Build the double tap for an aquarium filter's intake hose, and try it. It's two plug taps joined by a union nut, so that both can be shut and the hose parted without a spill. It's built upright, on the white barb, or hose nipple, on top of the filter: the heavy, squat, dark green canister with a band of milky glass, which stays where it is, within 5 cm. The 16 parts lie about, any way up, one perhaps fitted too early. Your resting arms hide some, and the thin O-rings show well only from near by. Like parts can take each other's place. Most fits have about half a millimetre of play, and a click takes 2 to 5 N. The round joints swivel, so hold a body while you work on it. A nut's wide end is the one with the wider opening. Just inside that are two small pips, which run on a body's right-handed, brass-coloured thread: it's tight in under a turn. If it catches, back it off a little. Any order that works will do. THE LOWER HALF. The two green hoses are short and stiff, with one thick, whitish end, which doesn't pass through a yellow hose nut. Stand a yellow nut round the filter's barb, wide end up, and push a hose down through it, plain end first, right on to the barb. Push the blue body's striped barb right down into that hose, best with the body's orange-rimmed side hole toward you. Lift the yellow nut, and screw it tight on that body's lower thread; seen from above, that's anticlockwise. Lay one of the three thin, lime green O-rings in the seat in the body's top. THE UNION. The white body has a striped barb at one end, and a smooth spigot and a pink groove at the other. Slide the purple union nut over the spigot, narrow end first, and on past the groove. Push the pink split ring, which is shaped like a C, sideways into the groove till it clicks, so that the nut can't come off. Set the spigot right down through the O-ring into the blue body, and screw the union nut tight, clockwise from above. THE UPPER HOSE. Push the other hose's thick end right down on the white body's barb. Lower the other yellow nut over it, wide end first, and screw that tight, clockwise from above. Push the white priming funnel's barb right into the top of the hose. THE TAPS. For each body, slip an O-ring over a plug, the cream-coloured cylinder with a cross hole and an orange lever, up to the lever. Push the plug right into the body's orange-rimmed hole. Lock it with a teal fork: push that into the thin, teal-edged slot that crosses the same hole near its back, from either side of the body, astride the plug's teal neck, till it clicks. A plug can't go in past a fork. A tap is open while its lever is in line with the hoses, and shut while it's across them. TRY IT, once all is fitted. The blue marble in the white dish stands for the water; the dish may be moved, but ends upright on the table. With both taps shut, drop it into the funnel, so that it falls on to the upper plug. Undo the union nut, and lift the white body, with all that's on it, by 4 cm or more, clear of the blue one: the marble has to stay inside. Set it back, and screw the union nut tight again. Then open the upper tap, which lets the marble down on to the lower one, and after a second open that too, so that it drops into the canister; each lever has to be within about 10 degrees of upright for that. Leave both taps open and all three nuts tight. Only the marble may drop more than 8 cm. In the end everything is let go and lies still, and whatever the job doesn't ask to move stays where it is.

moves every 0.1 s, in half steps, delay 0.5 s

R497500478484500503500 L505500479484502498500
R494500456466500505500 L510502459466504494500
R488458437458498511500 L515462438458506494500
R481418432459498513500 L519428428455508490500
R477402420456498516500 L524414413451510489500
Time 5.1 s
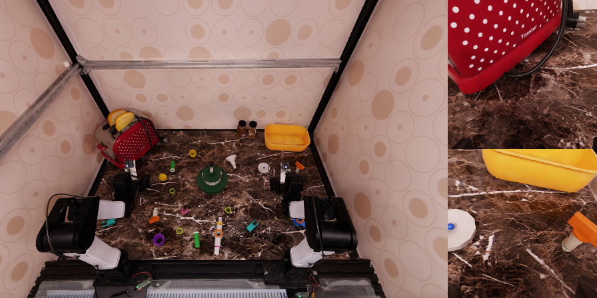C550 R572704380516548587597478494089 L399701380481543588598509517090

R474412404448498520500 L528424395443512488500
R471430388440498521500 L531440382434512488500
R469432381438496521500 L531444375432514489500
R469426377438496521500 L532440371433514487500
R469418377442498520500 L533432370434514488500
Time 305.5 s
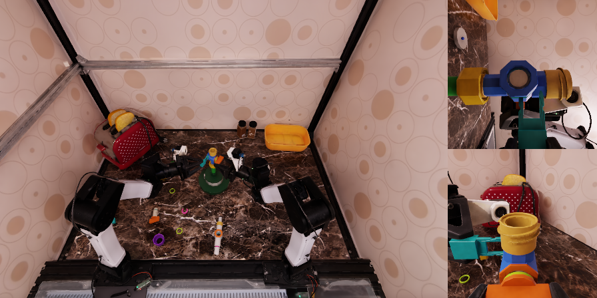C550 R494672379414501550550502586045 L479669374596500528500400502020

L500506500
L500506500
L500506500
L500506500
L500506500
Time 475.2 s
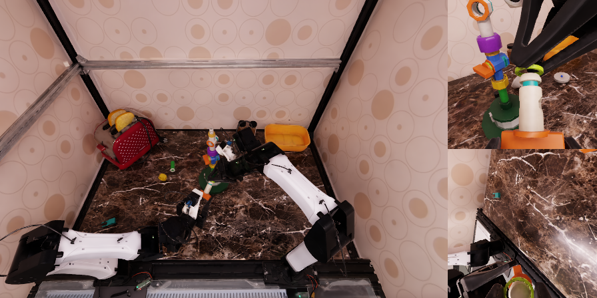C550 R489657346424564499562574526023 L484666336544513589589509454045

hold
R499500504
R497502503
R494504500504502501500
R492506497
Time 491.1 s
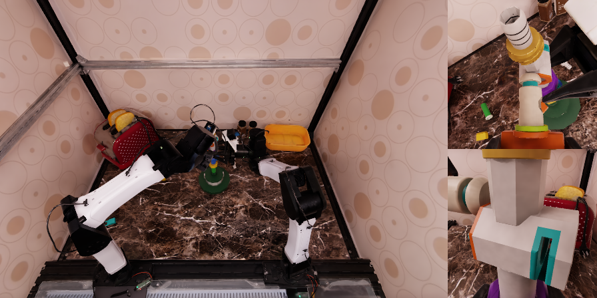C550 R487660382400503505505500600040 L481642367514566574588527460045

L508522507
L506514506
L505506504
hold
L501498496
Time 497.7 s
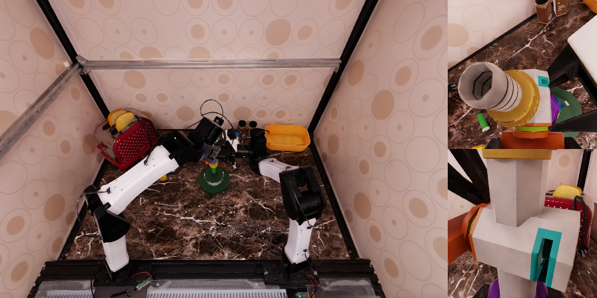C550 R487659383400503507507501600040 L486646377513568572587527458045

R491496484506490500490 L506494513506500496490
R491498484506490500490 L506496513506500496490
R491498484506490500490 L507494511506500496490
R491496484506490500490 L507494511506500496490
R491498482506490500490 L507496511506500496490
R491498484506490500490 L504494512506500496490
R491496484506490500490 L507496511506500496490
R491496482506490500490 L507496511506500496490
R491496482506490500490 L505496510
R491496484506490500490 L505496510
R491496482506490500490 L505496510
R491496484508490501490 L505496510
R491496484506490500490 L505496510
R491498482506490500490 L505496510
R491498484506490500490 L505496510
R491496484506490500490 L505496510
R496498492504494499490 L502500505503500499490
R500500500503500499490 L501504498499502502490
R501500498504498499514 L501504498
R501500498504498499513 L501504498
R501498498504498499509 L501504498
R500476506516500503500 L499504496
R499468508520500505500 L499504496
R499466508520500505500 L499504496
R499466508520500505500 L499504496
R499468508519500507500 L499504496
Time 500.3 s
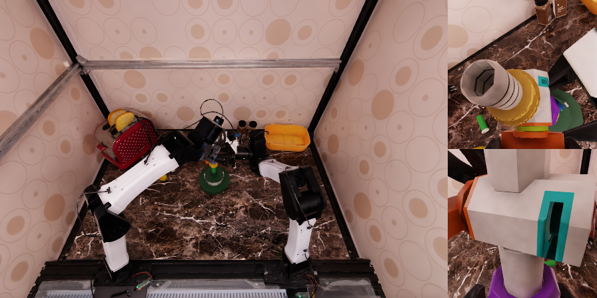C550 R487663382400506506507508599052 L487646377513568572587527458045

R528472499515494505500 L499506496
R556482486509490503500 L499504496
R580492483504490501500 L499506496
R597494483500494500500 L499506497
R584494478 L499504496
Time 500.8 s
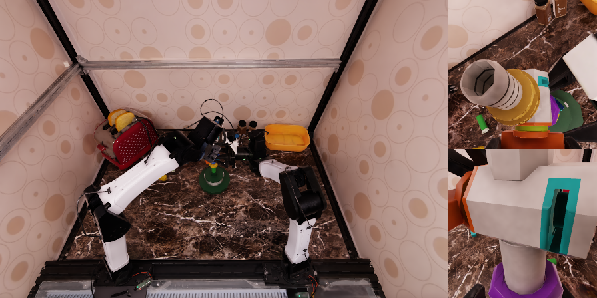C550 R487663382400505506506505600052 L487646378514568572587527458045

R574490483496498499500 L496502492504498501490
R568490492496502499500 L493500489508494501490
R545494492 L488504485506486502490
R523490489 L483508483499476504490
R510484489 L479510482496466505490
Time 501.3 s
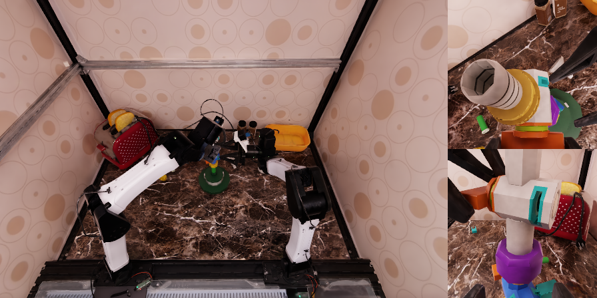C550 R499661383400504504504499600052 L487646378514568572587527458045

R506480489 L479510480495458507490
R505480491 L481510481494456506490
R505478491 L481508481494456506490
R505480493 L490506486494464504490
R501486496 L502504488496474501490
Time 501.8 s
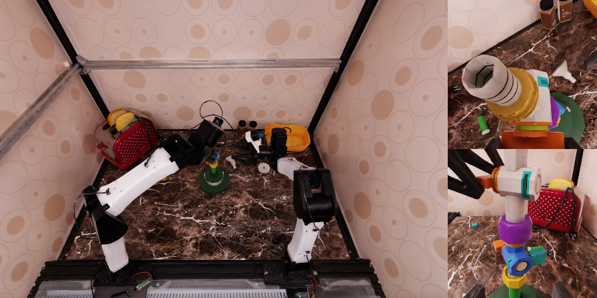C550 R509662383400504506506500600052 L487646377511565575589528464045

R501496498 L497504490497482501515
L491504490499488504515
R502504501 L484506490497492508510
R500504500 L473510480493496514500
L468510476490496518500
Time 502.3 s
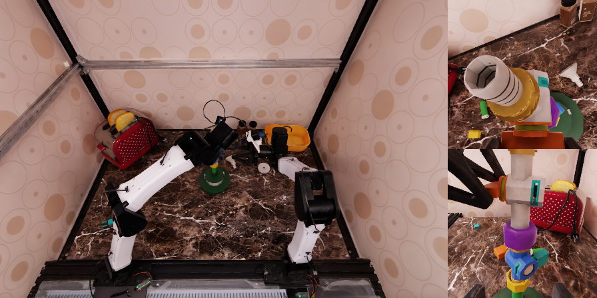C550 R509660382400504505505500600052 L489646377496566575595527482045

L467512474489498519500
L465514473487498519500
L467520474486500521500
R499494502501518503510 L465514460485498520500
R499486502503536503510 L465504450483496517500
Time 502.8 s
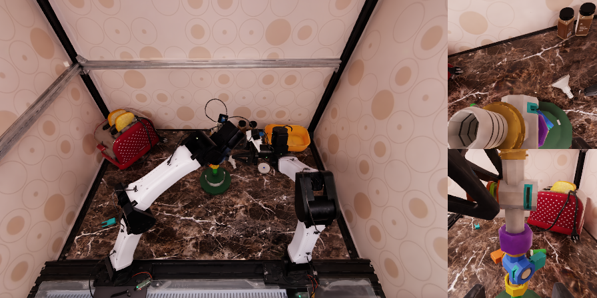C550 R509659382400504505505500600052 L493644379496562578597520488058

R499484491501550503505 L471496437483494507500
R500472489503558503500 L480498430484494498500
R496472486503560503500 L475520426479490495500
R500480489501564503500 L467524425476486490500
R500490494499566502500 L450522423474482483500
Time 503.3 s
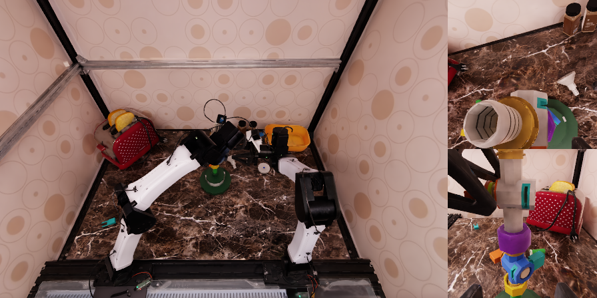C550 R509660381400504508508501600059 L490644377493564577597523490058

R503496497497568503500 L442514423476478477500
R506496500497570503500 L430516427474474476481
R512496502497572501500 L428522433474470476481
R514496503497574501500 L421536441474466478490
R516498503497576501500 L415546445473462480500
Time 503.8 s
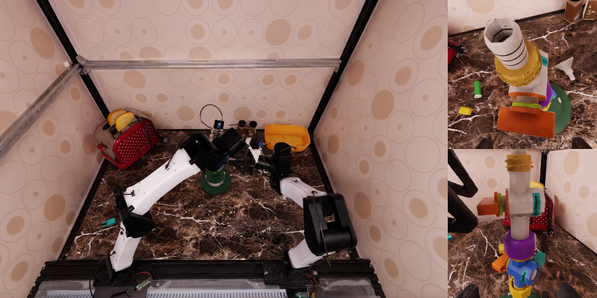C550 R508657374407504537537500593062 L489645368491569572598518495058

R518500504497576503500 L408548455473458480500
R520498505496576505500 L408544461478456479500
R530502512497560503500 L433530468482470485500
R528502512497560503500 L435532469482470485500
R523500506497560503500 L431538472482466485500
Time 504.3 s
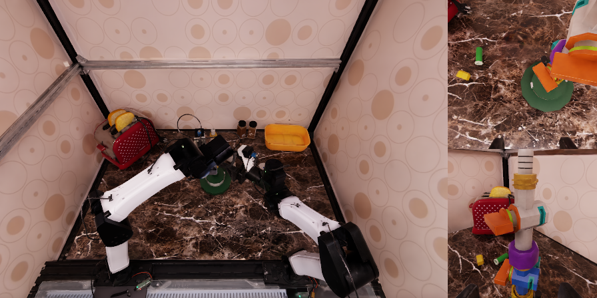C550 R503652367427502568568498573062 L477651357489578562599503514040

R514496503499548504500 L436536471482472492500
R508490503500550506500 L431536472482470492500
R506482506502556507500 L428538470482466490500
R504480506502546507500 L434534471484472492500
R500476500503548510500 L430534471484468492500
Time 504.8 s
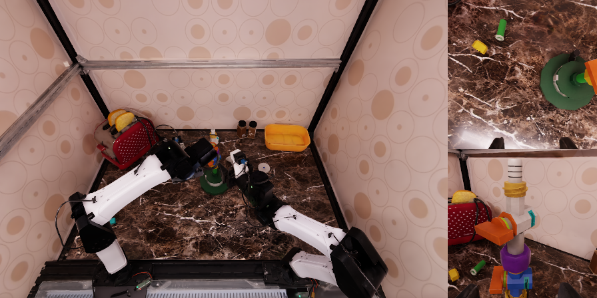C550 R502651364452502588588498548062 L464658355484584552592494538040

R504476501503552510500 L428538469484466490500
R503480503503546510500 L439534468483472494500
R494484498502544507500 L431536467483470494500
R496486501502550507500 L430538469484466492500
R492486499502542507500 L438534466483472494500
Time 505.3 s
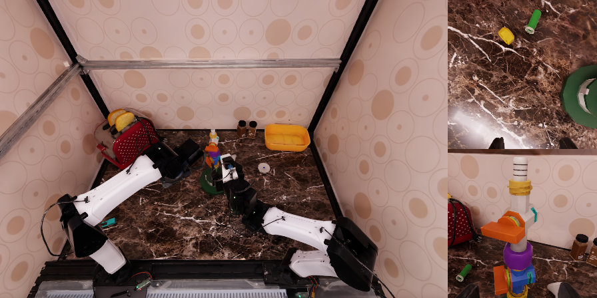C550 R498651362469503595595497531062 L453664355479587545583492555040

R484490498502540507500 L432536464484470492500
R481490500502540505500 L431538461484466492500
R481490500502532505500 L442534461486474493500
R483494513502524505500 L435534460486468493500
R491496526501520504500 L434540458484466490500
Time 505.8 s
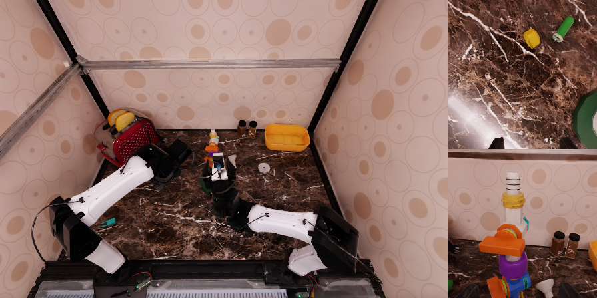C550 R493647362492502600600497508062 L442671355474589537568490572040

R491496526501516504500 L444532459484472492500
R494502517501512503500 L439536457484470492500
R504512508500510500500 L439538455486466491500
R502512505500508500500 L451534453486474493500
R502512505500506500500 L445534451486468493500
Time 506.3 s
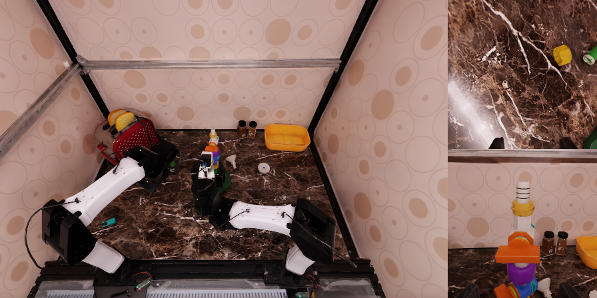C550 R488645362507501600600499493062 L430677355471591529551489585040

R501510504500506500500 L443536450486466491500
R501508504 L453532452486472491500
R501504503 L447534445484470490500
L447536445487466489500
R502496501 L460530446486474491500
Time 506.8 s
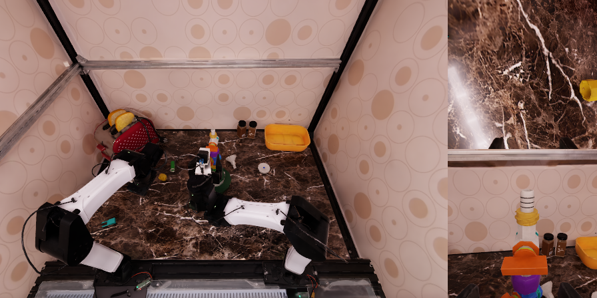C550 R487644364511500599599500489062 L418684353469593521530489595040

R500496500 L458532443486472491500
L458534443487470489500
L451538434485464488500
L450538432485462488500
L462534434487468489500
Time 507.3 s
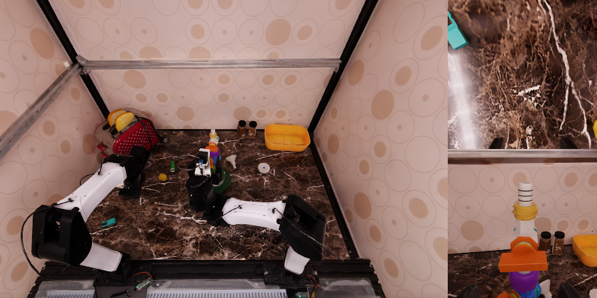C550 R487646365513501599599500487062 L406690350468594512508490599040

L467532436488470487500
L473528438488474487500
L480524442489476488500
L494516449489484490500
L500516451489488490500
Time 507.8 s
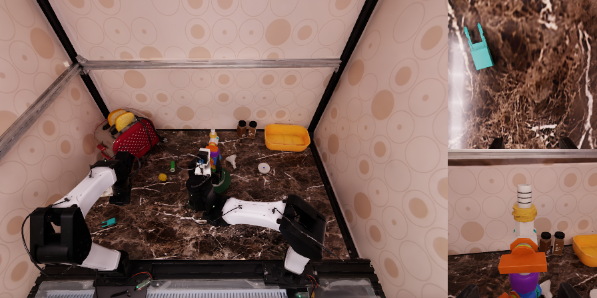C550 R487645365513500599599501487062 L395696344469595503485492598040

L502516452489490490500
L501518449487490489500
L504516453487494489500
L510516455487496489500
L512518453487498489500
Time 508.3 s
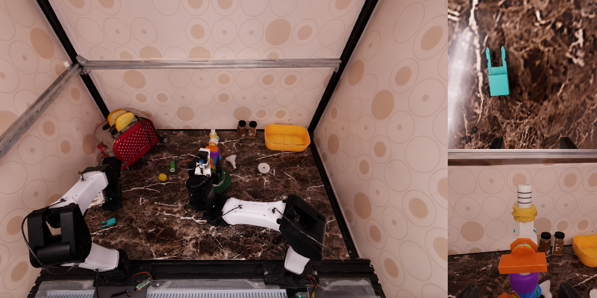C550 R487645365513500599599500487062 L387701340471596498468492594040

L513520451485498488500
L511520451485498488500
L513516456485500488500
L516512459484502490500
L518508462484504490500
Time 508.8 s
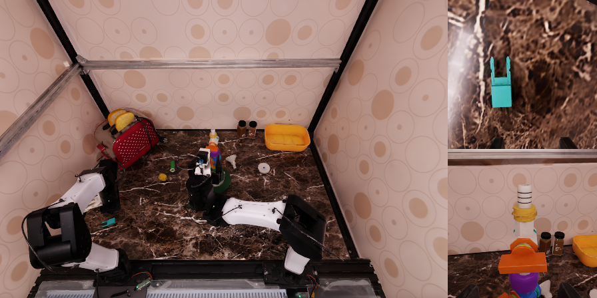C550 R487645365513500599599500487062 L384703338471596497463492593040

L518508460484502490500
L518508460484504490500
L518508460485504488500
L518506462484502490500
L513502469488502492500
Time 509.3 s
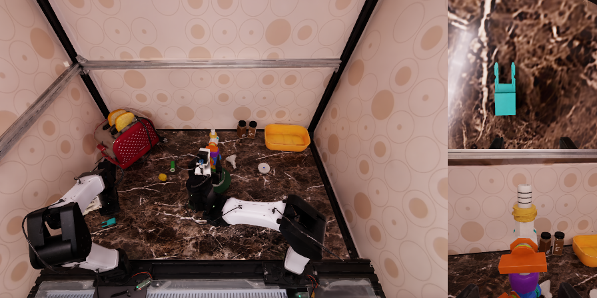C550 R487645365513500599599500487062 L383705337472596496461492592040

L508500477491500495500
L505498485
L503498492
hold
hold
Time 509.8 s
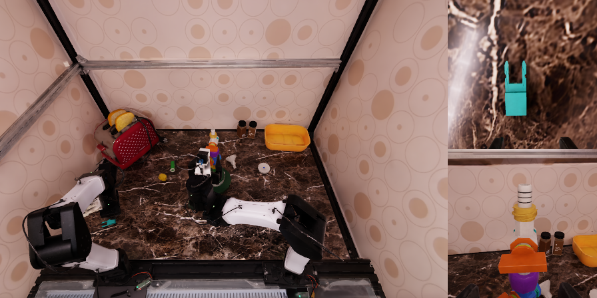C550 R487645365513500599599500487062 L385706334474596493462497592040

hold
hold
hold
hold
hold
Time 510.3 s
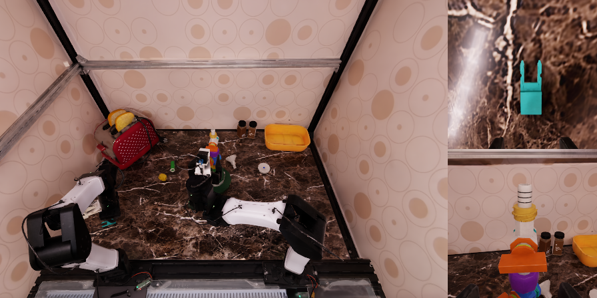C550 R487645365513500599599500487062 L386706331476597489462501593040

R502500507499502491500 L488524511508502503500
R504500512498506482500 L481544519511504504500
R504500514496506482500 L480546521511504506500
R499504521497504484500 L484542516507502505500
R498510525496502486500 L486540510501502503500
R495516526496500486500 L489540496496500501500
R494516523498500489500 L489536494
R491512520498498493500 L492524499
R491510520 L494514504
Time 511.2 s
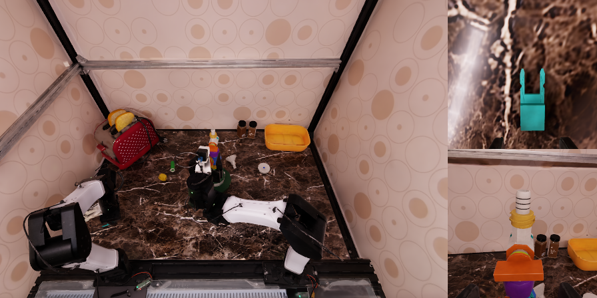C550 R488644367515500599599495485062 L385711331476597492462498592040

R493508521 L494510504
R495508521 L495510502
R495510521499498497500 L495510502
R492512518 L497508503
R489512513 L497508501
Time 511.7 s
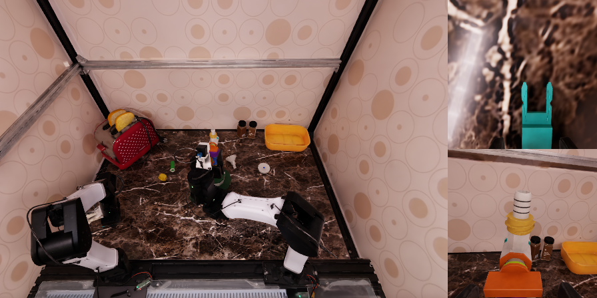C550 R489645371518500598598489482062 L383716330476597491461499592040

R489512507 L497504501
R488512504
R490510505
R490510505
R490510503
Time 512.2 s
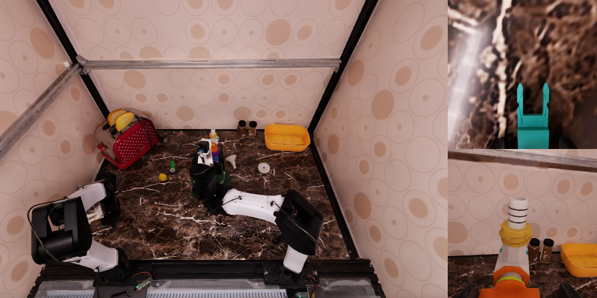C550 R491644374519500598598490482062 L383717331476597491462499592040

R495506502
hold
hold
hold
hold
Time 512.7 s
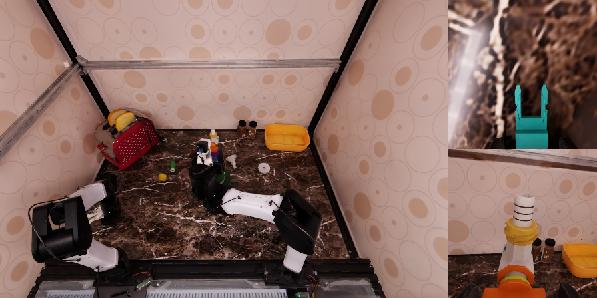C550 R490645375518501598598489483062 L383717331476597491462499593040

R500498500500502500472 L500500500498500499471
R501498498500502500472 L500500500498500499471
R501500498500502500485 L500498500500500500485
R501500498500502500489 L499498502500500500492
R501500498500502500489 L499498502500500500492
R500500500500500500489 L499498502500500500492
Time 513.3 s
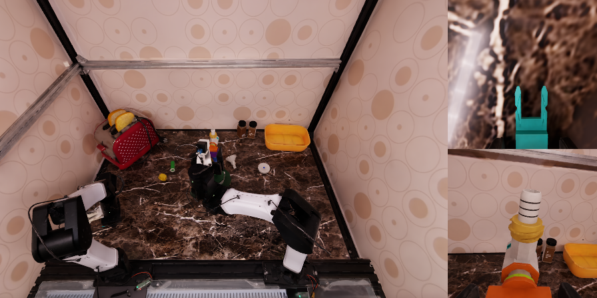C550 R489646375517501599598488483055 L383717331475596490462499593034

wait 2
R494500500501488503490 L510470497499502496490
R485500501502474507490 L518442491499506491490
R487500500502474507490 L519444494499506491490
R493502495501464509490 L539446503510516484490
R494502494500454511490 L560456510519524477490
R496504494500444513490 L578454519527532471490
R494504494498442512490 L584450525533536467490
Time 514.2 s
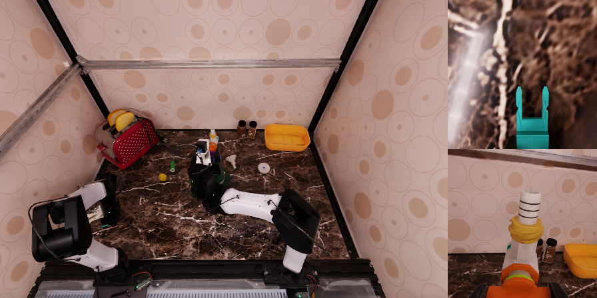C550 R488646375516501599598488485045 L383716330476596489462501593020

R493504491498440512490 L586452526533538467490
R489506490496440511490 L589454525533538467490
R489506488495438513490 L591454525533538467490
R488508485495438513490 L589452525535538468490
R488508481493438513490 L588450527535538468490
